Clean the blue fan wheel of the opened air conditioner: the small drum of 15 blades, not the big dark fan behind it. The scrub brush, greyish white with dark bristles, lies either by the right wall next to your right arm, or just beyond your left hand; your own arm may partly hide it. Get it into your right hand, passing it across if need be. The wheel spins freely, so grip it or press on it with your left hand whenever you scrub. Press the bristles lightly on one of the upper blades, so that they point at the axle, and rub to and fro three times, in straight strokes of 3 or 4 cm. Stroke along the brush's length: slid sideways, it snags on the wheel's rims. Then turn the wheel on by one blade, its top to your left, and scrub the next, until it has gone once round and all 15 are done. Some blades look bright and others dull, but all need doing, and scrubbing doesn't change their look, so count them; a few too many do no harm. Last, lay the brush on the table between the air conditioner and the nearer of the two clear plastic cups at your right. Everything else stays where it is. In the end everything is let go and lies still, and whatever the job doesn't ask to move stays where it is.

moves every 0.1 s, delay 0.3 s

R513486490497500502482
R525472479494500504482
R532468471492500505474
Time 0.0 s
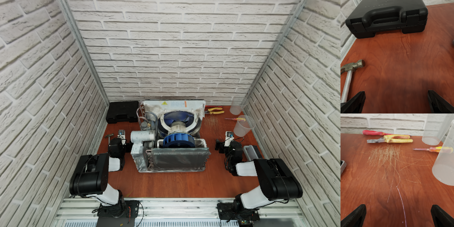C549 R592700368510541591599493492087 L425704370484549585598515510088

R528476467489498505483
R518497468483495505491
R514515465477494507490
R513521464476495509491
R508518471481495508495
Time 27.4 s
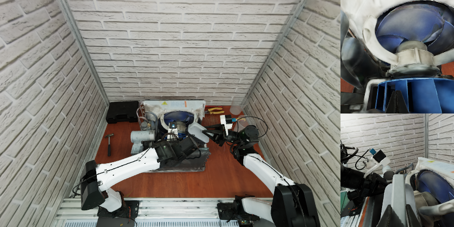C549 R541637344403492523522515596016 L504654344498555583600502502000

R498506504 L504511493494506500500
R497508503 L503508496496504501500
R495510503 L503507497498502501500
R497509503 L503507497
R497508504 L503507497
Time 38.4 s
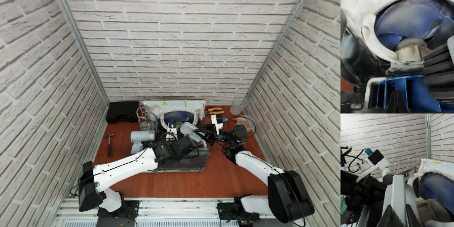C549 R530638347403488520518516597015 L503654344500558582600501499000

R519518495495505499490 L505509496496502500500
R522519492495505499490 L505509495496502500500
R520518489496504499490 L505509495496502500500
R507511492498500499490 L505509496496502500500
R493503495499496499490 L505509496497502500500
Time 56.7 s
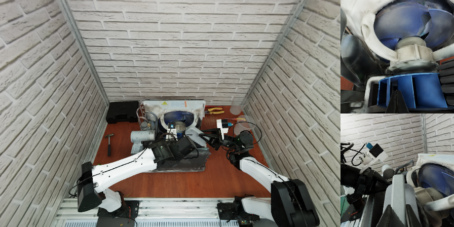C549 R538643343404489526523521595015 L503654343501558581600500498000

L504507498497502501500
L504506498497502501500
R504493501 L504507498497501501500
R507486501 L504507497497502501500
R508483500 L504507498497502500500
R505485499 L503505498498501501500
R501486498503501501490 L502505499499500501500
R500486498504501502490 L500501502502499501500
R500486498505501502490 L499497504504497501500
R501486499505501502490 L498495505506496501500
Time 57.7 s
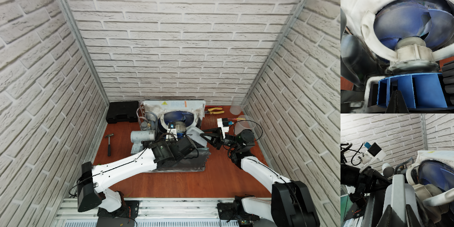C549 R539643344404492525523525594016 L503654343501558581600500498000

R501485499505501502490 L497492507507495501500
R501485499505501502490 L496490509509495501500
R501485499505501502490 L495488510510494501500
R501486499505501502490 L494485512511493501500
R501486499505501502490 L494484512511493500500
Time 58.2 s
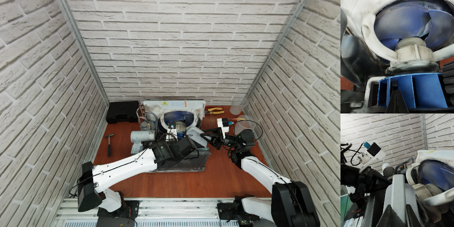C549 R539643344404492525523525594016 L503654343500557582600501499000

R501486500506501502490 L495485511510494499500
R501487500506502501490 L496485510509494499500
R501489501506502501490 L497484510509495498500
R501490501505502501490 L497484510509495498500
R501492502504502501490 L497484510509495498500
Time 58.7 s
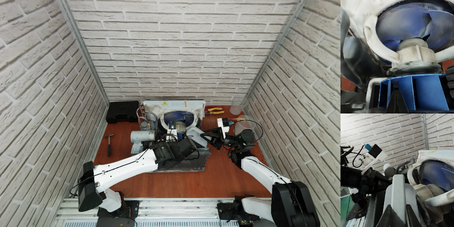C549 R539642343403492524521526594016 L503655343498556583600503500000

R500494502503502501490 L497485509508495498500
R501496502 L496485508507495499500
R501498502 L494487506506496500500
R500500502 L494487505506496500500
L495487504505497499500
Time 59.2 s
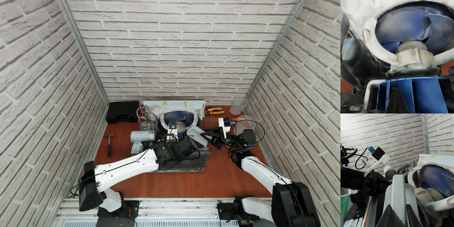C549 R540640343404490525522522595016 L504654344498554584600502501000

L496489503504498499500
L497491501
L498493500
L499494499
L499495499
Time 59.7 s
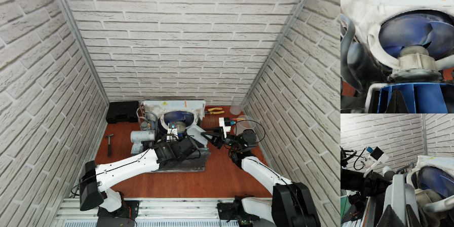C549 R540639343404489526523522595016 L503653346495550587600502504000

L499495499
L499497499
L499497499
hold
hold
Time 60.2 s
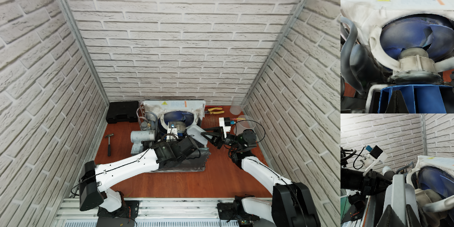C549 R540639343404489526523522595016 L503651346496549587600502504000

hold
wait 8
L514495501501507500500
L528489502504513500500
L529489502504513500500
L531495498500515499500
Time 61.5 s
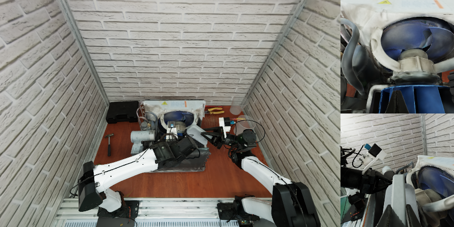C549 R540640343404489526523522595016 L503651346496549587600501504000

L532503493495517499500
L526512489490516499500
L520519487487514499500
L514516489490509499500
L509512492493506499500
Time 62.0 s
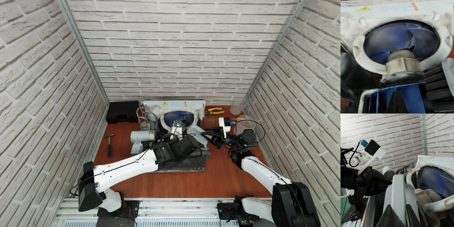C549 R540640343404489526523522595016 L511649345509550586599503488000

L499509496496500500500
L492509498497495499500
L484513497495491500500
L477516496494488501500
R499502500 L475519494492488502500
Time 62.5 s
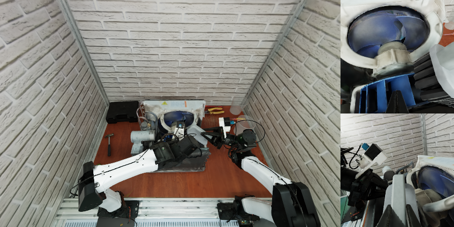C549 R540640343404489526523522595016 L512652343514555582598501482000

R498503500 L475522493491489502500
R495511500 L482520493492492502500
R492517500 L489518494493496502500
R494516500 L495516494494498501500
R498512500 L498514495495499501500
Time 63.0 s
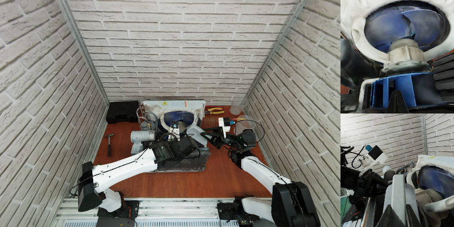C549 R539640343404490525522522595016 L505653343504558581600500496000

R495505503501501499490 L500513496495500500500
R489501505501499499490 L500513496495500501500
R483498507501498500490 L501512496496501501500
R480497509501497500490 L503511496496501501500
R480497509500497500490 L504509497497501500500
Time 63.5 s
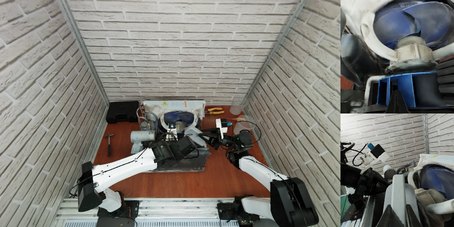C549 R536641343403489523521520596016 L503655343501559580600501499000

R480498508 L504509498
R492505504 L505508498
R505511501496502498490 L505508498
R516517499495504498490 L505507498
R521520497495505498490 L505507498
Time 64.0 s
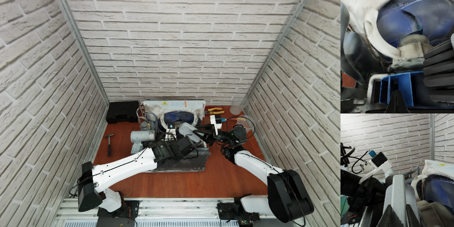C549 R529638345403487518516516597015 L502655342499560580600501500000

R524522493494505498490 L505507498
R523521491495504498490 L505507498
R509514493496500498490 L504508498
R496507497498497498490 L504508498
R486501501499496499490 L504508498498502501500
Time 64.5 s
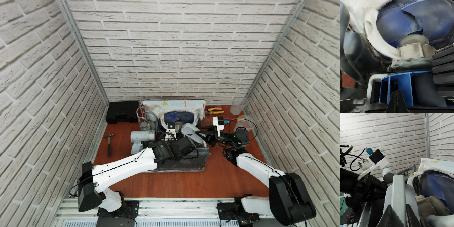C549 R535641345404487525522519596016 L502655342499560580600501500000

R481498503500495499490 L504508498498502501500
R478497504500495499490 L505507498498502500500
R479498506499496499490 L505507498498502500500
R492505504498499499490 L506507498498502500500
R506512501496502498490 L506506498498502500500
